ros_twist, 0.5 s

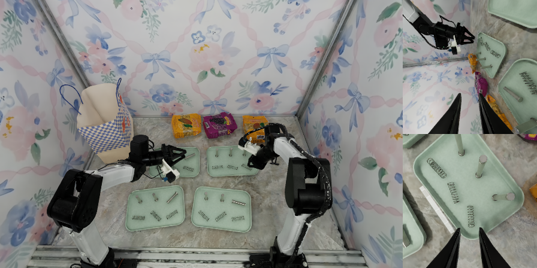R 396 -273 67, 23 34 -91, 80 -60 -3, 32. L 395 35 157, 28 -93 -24, -3 25 -97, 30. Camera -103 -56 878, 64 1 -76, -3 -100 -3

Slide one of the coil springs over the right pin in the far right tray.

right_twist: {linear: {x: 0.002, y: -0.002, z: -0.043}, angular: {x: 0.01, y: 0.00, z: 0.05}}
right_gripper: {position: 0.033}
left_twist: {linear: {x: 0.000, y: 0.000, z: 0.000}, angular: {x: 0.00, y: 0.00, z: 0.00}}
left_gripper: {position: 0.031}
